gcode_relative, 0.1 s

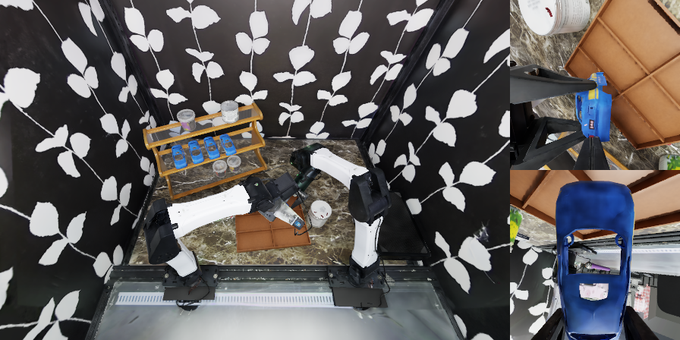R 223 -40 159, -54 57 -61, -61 -77 -19, 49. L 203 -13 196, 39 -29 -87, -63 60 -48, 0. Camera -158 75 873, 61 0 -79, 1 -100 1

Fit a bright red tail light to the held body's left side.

T1 G91 G1 X-0.6 Y0.1 Z0.8 A0.0 B0.0 C0.0 S7.6
T2 G91 G1 X0.1 Y0.0 Z-0.5
